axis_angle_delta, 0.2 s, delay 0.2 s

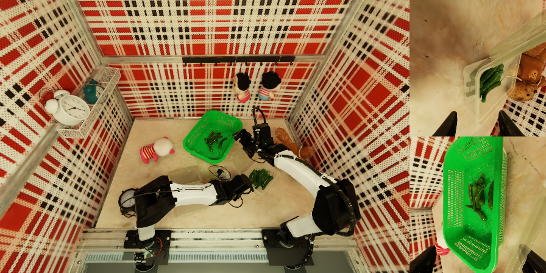R 405 -127 191, 68 39 -62, -31 -62 -72, 94. L 217 -130 95, 51 -52 -69, 48 -49 73, 48. Camera -112 50 871, 63 0 -78, 0 -100 -1

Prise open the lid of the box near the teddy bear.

right position: 0.9 -5.8 2.9; rotation: -0.60 0.79 -0.09 0.8; gripper: 9.5
left position: 0.1 0.0 0.4; rotation: -0.28 -0.87 0.42 1.0; gripper: 4.8
